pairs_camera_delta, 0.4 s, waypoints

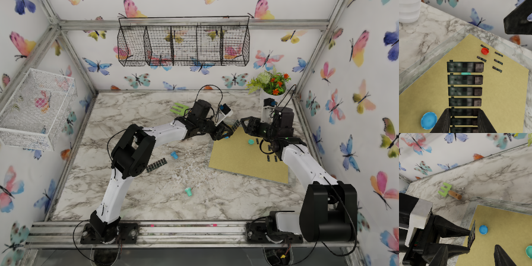R 196 -44 860, -45 -34 82, 85 13 52, 49. L 128 -9 936, 87 15 47, 29 61 -74, 31. Camera 878, 0 -57 -82

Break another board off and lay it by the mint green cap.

R: position x=-17 y=-15 z=+32 rotation rx=+1.0 ry=+1.8 rz=-2.8 grip=+1 | L: position x=+0 y=+0 z=+0 grip=-11
